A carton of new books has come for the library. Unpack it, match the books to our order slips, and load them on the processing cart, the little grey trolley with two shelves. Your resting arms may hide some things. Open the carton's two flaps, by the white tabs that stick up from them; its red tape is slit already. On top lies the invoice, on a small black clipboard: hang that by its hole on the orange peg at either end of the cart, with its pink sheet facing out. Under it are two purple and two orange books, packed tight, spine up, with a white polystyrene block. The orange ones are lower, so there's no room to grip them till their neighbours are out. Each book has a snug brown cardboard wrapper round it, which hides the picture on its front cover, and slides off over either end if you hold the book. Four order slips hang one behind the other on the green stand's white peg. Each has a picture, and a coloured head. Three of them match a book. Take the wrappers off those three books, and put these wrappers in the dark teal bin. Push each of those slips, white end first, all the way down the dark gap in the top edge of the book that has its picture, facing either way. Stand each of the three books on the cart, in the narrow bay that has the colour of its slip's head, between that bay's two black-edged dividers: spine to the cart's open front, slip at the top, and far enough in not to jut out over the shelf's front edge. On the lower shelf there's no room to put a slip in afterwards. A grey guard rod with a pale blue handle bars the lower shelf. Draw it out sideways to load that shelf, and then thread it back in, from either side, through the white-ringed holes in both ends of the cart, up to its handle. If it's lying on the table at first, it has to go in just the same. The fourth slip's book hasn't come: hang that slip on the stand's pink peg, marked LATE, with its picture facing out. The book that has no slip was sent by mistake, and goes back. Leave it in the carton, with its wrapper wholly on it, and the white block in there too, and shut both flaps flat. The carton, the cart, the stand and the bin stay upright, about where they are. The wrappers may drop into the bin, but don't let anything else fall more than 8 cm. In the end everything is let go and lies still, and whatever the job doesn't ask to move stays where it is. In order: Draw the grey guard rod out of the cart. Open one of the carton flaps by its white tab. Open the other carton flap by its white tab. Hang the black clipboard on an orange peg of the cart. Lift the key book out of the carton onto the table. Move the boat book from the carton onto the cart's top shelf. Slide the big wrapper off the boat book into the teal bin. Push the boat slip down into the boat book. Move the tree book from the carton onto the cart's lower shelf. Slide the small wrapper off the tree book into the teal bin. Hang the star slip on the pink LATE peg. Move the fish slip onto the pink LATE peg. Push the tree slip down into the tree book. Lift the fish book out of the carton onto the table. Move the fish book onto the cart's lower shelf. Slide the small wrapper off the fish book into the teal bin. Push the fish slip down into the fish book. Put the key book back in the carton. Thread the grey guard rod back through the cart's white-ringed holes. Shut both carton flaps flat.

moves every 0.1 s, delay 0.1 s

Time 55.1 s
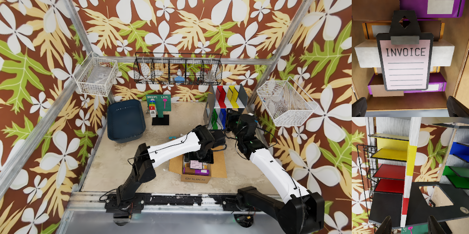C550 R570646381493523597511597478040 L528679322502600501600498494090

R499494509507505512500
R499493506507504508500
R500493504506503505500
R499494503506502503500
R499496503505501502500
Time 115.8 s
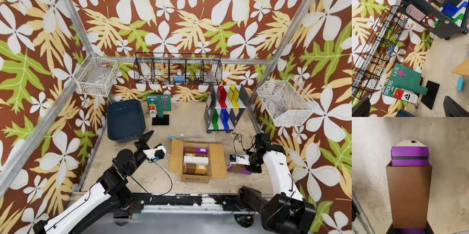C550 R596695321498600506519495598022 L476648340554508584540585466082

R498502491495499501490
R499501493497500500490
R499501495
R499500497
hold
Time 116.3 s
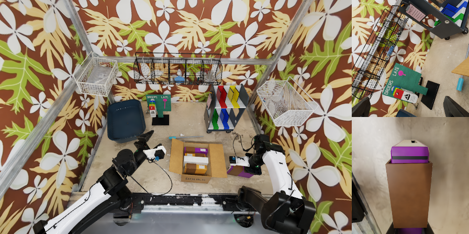C550 R596696319497600501519499598022 L476648340554508584540585466082

hold
R500500499500500500533
R500500499500500500533
R500500499500500500527
hold
hold
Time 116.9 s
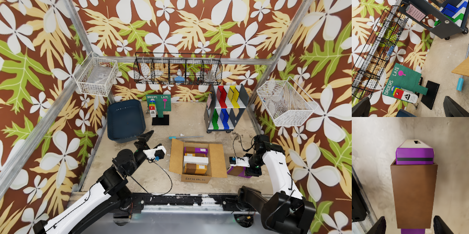C550 R595696318497600500519500598053 L476648340554508584540585466082

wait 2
R500494500500500500500
R499488498499500501500
R499473498499501501500
R500459500500502500500
R486461503
R471470501
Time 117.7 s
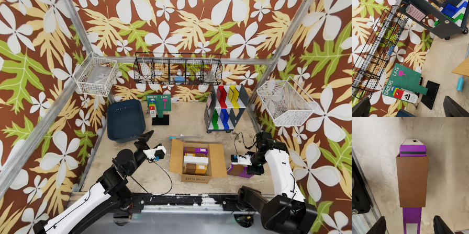C550 R595689318498600501519499598053 L476648340554508584540585466082

R460479500497501501500
R472485500498505501500
R473487505499506500492
R469488510500506500492
R460487515501502501495
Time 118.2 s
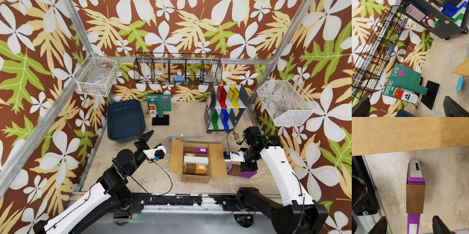C550 R583682319497600500515501599048 L476648340554508584540585466082

R470488513501504501500
R470491515501506501495
R466492518501504501495
R458492521
R467494520503503501500
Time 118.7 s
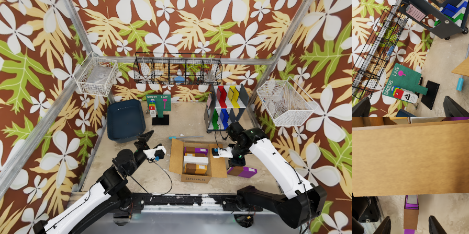C550 R569679323498600498512502599042 L476648340554508584540585466082

R467495523504503502495
R464497526504502502495
R456497530504500502500
R465498526503501502500
R466499526504501503500
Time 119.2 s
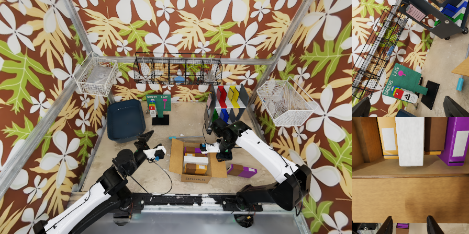C550 R556679329499600497510503599038 L476648340554508584540585466082

R465500528504501503500
R459501531503499503500
R465502527503500502500
R470502524503500503500
R474501521503500503500
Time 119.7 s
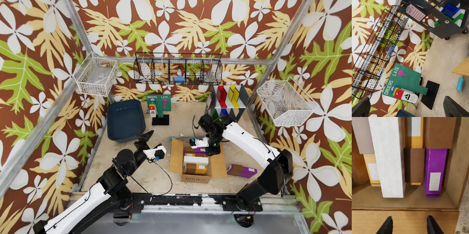C550 R545680337499600497509503600038 L476648340554508584540585466082

R475501521503500503500
R476502520503500502500
R479502517502500502500
R481501515503500502500
R483501514503500502500
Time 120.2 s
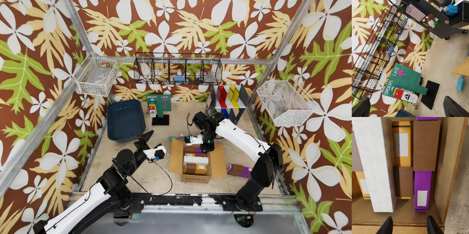C550 R539681341499600497508503600038 L476648340554508584540585466082

R484501513503500502500
R484501514502500502500
R484501514502500502500
R486501512502500502500
R488501509502500502500
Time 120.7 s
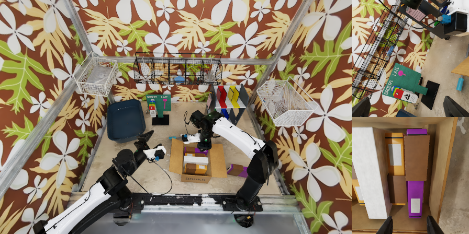C550 R536682344499600498508503600038 L476648340554508584540585466082

R490500508502500502500
R490500508502500502500
R490500508502500502500
R490500507502500502500
R492500506
R495500504
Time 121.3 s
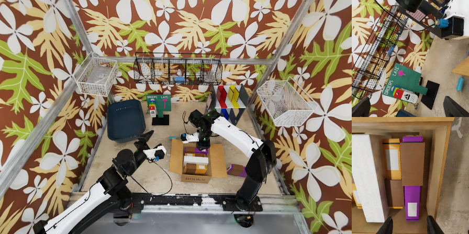C550 R534682345498600498507502600038 L476648340554508584540585466082

R497500503
R499500501
hold
hold
hold
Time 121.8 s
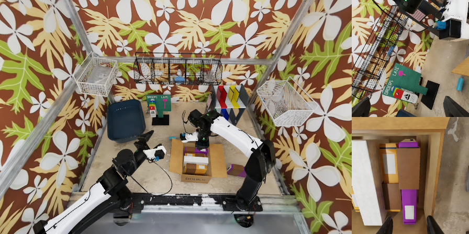C550 R533682346497600499508501600038 L476648340554508584540585466082

R500505500500500501500
R499509501
R500514499501499501500
R502518497
R503518496
R501513498
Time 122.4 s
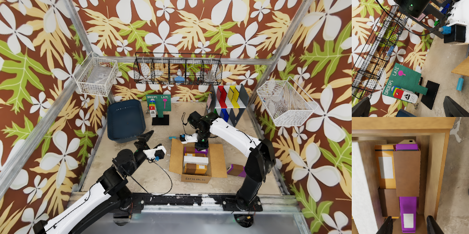C550 R533687346497600499508501600038 L476648340554508584540585466082

R500511499
R500510499
R501510498
R501509498
R501507497
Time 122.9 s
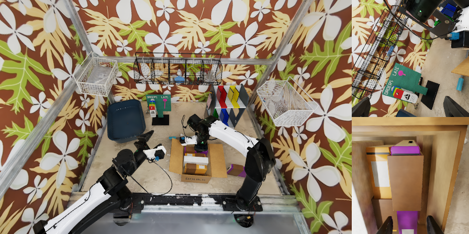C550 R533692346497600500508500600038 L476648340554508584540585466082

R502507497
R502508497
R502508497500500500500
R502505498
R502503499
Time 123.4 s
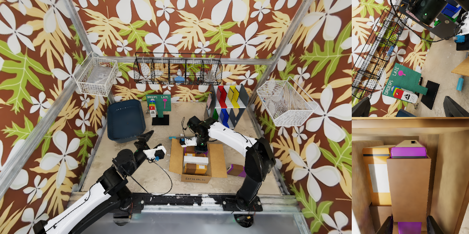C550 R533694346497600499507501600037 L476648340554508584540585466082

R502503499
R502503499
R502503499
R502503499
R502501499
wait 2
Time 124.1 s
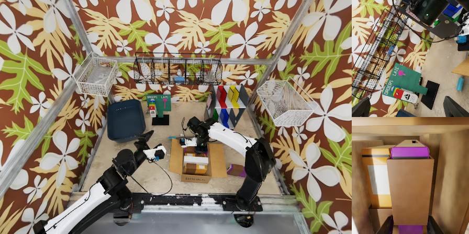C550 R533695345496600499507501600037 L476648340554508584540585466082

hold
R501500500500499500462 L508502488498506502500
R500500500500499500462 L517503475497511503500
R501501499499500500479 L520502469497514503500
R501501499499500500479 L527497476499514501500
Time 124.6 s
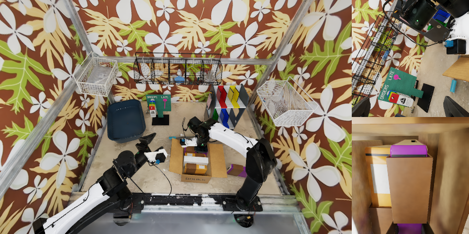C550 R533695346496600501507500600022 L480649335561511579535585461082

R501501499499500500479 L530490486501512498500
L535486492503512496500
L525481496504508495500
L513477498505504493500
L504475499505502493500
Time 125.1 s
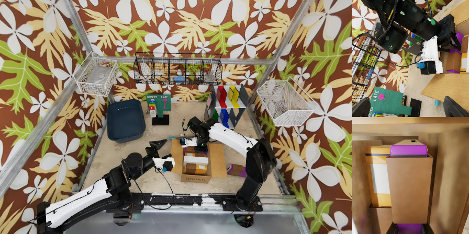C550 R533695346496600501507500600022 L491653329571516568525585454082

L503477498504502493500
R501495497 L502479498504502494500
R502489496498499499490 L502480499504501495500
R502483496 L502483499503501496500
R502478496 L501488500502501497500
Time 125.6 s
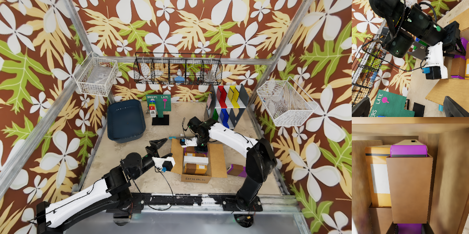C550 R533695345496600500507500600022 L492649329573511568528585456082

R501470498 L501495500
R500466499
R501463498 L501503500
R501461498499500500490 L500503500
R502454497500501501490 L500502501
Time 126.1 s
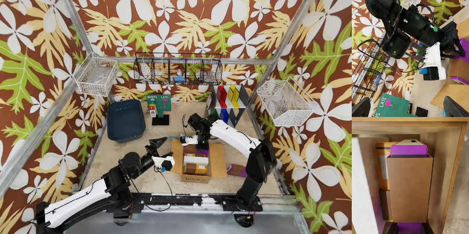C550 R534687345497600499507501600022 L492646329574508567530585457082

R503449496501500501490 L500502501
R503460495 L500502501
R505459493503500503490
R506457492506500506490
R505449492510500509490
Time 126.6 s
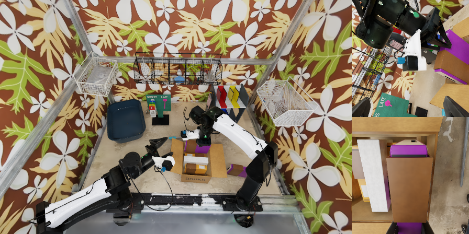C550 R534674345496600501507500600022 L492647329574508567529585457082

R497450496514495515490
R490457500515490520490
R485468503515486521490
R481477505515484522490
R480478508517484521490
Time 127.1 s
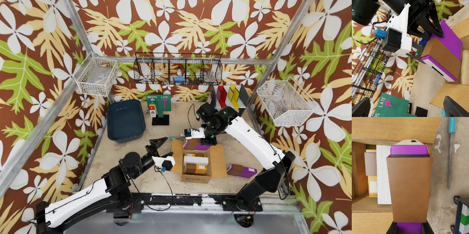C550 R533663342480598510499490599022 L492647329574508567529585457082

R478475510519483522490
R477470511521483523490
R477469511522483523490
R477468511523483523490
R476467511524483522490
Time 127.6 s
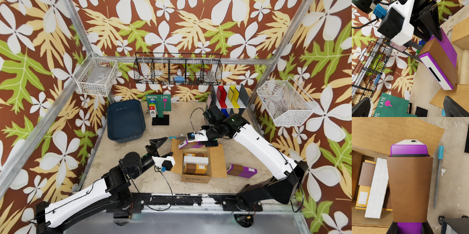C550 R529662342460590517483474595022 L492647329574509567529585457082

R476465511525483522490
R476463511526483522490
R476462511527483522490
R476461511528483521490
R477459511528484521490
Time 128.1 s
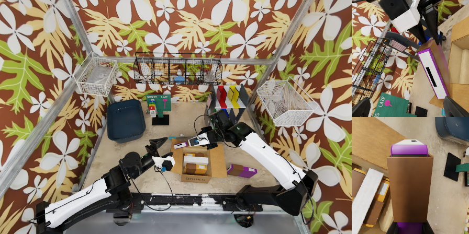C550 R525661343441577524472453584022 L492647329574509567529585457082

R478458511528485520490
R481459510524488518490
R482459509525488517490
R483459508525488517490
R485460507523490516490
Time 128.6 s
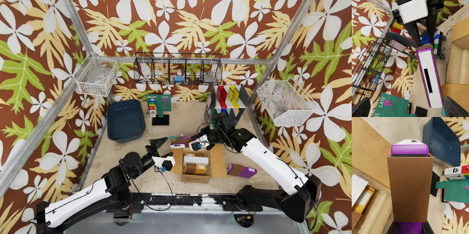C550 R520659344428564527467435568022 L492647329574509567529585457082

R486461506524490515490
R486461506525489516490
R488463505521491514490
R490462506517494512490
R492461506514496511490
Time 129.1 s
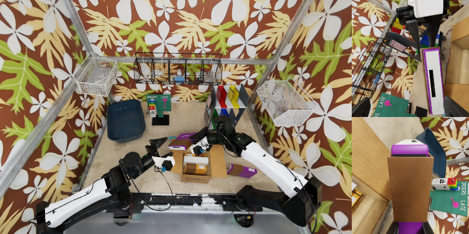C550 R518658344421555528466423554022 L492647329574509567529585457082

R493463505512498510490
R494465504511499509490
R495467504510499509490
R495469504509499508490
R496475503507499506490
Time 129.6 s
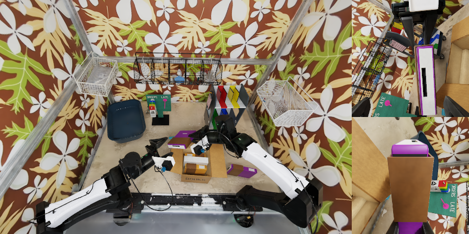C550 R517654344418549529468418548022 L492647329574509567529585457082

R497483504505500504490
R498489503503501502490
R500495502
hold
hold
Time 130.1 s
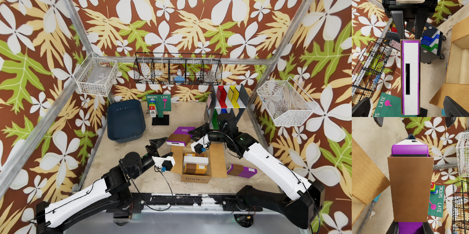C550 R516649345416544531472414543022 L492647329574509567529585457082

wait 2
L502499502
L505499504501500499500
L508499507502500499500
L509499509502501498500
L508498510503501498500
L507497509503501497500
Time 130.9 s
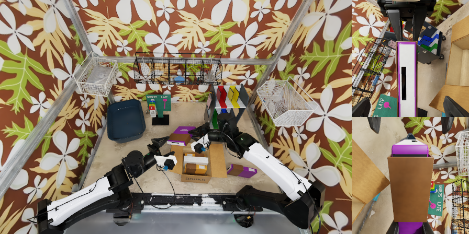C550 R516649346416544532472414543022 L494648331574510567528585457082

L509497508503501497500
L509498508503501497500
L510500509503500498500
L509500510503500498500
L509501509
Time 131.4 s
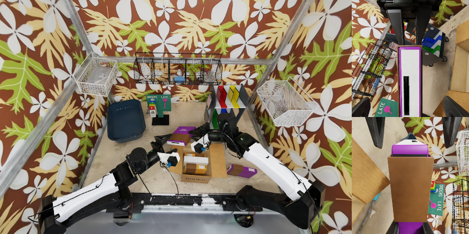C550 R516649346416544532472414543022 L498648334574508567529586458082

L508501508
L506499507
L506500507
L506501507501500499500
L506502506
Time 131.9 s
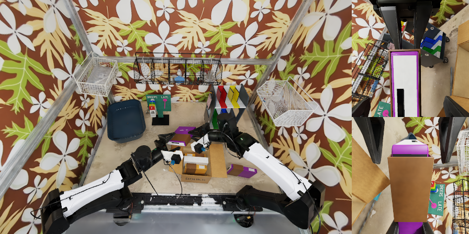C550 R516649346416544532472415544022 L501649337574508567529586458082

L505501506
L503498504
L501496503
L500495502
L500496502
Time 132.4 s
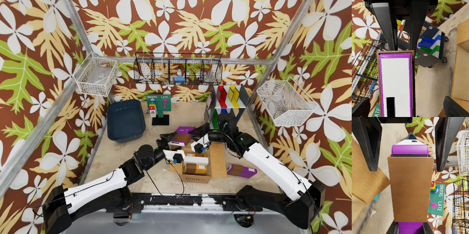C550 R516649346416544532472415544022 L503651338574509566528586458082

L500496502
L500496501
L500498501
hold
hold
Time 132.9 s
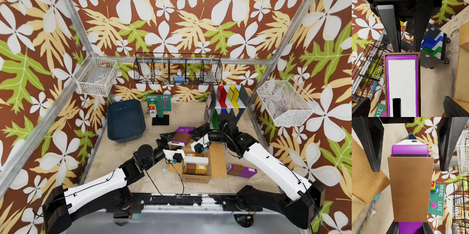C550 R516649346416544532472415544022 L503650339574507566529586459082

hold
L500502500
L500502500
L500502500
L500502500
L500502500
L500502500
L500502500499500501495
L500502500499500500495
L500502500499500500492
